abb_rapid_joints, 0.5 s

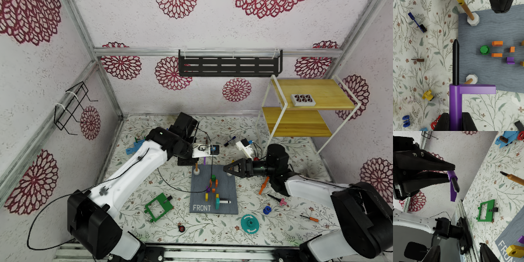R joints 22 90 37 39 -66 54, 271 -30 200, 2 99 -11, 39 -11 -91, 42. L joints -31 89 84 -56 8 62, 314 90 226, 34 -37 -87, -93 2 -37, 11. Camera -74 76 833, 65 2 -76, 2 -100 -1
T_ROB_R: MoveAbsJ [21.7,90.3,37.1,38.8,-66.2,54.5], vmax, fine, tool0;
T_ROB_R: g_MoveTo 41.7;
T_ROB_L: MoveAbsJ [-30.7,89.1,83.9,-56.4,8.3,62.0], vmax, fine, tool0;
T_ROB_L: g_MoveTo 10.6;

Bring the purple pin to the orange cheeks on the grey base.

T_ROB_R: MoveAbsJ [24.0,101.4,43.9,59.7,-65.7,66.7], vmax, fine, tool0;
T_ROB_R: g_MoveTo 41.2;
T_ROB_L: MoveAbsJ [-30.7,88.6,83.5,-54.2,7.4,61.1], vmax, fine, tool0;
T_ROB_L: g_MoveTo 0.0;
